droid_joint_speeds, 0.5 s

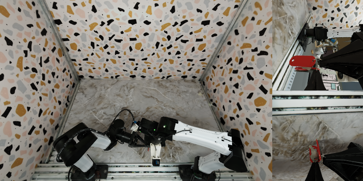R joints 67 87 74 -70 0 -111, 110 -35 148, 6 13 -99, 1 99 13, 2. L joints -43 91 18 57 66 -73, 113 -6 132, -32 -94 -10, -8 -8 99, 2. Camera -121 57 875, 64 -1 -76, 0 -100 2

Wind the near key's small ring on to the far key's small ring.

[0.00, -0.01, 0.00, 0.02, -0.01, 0.00, 1.00, 0.00, 0.00, 0.00, 0.00, 0.00, 0.00, 1.00]
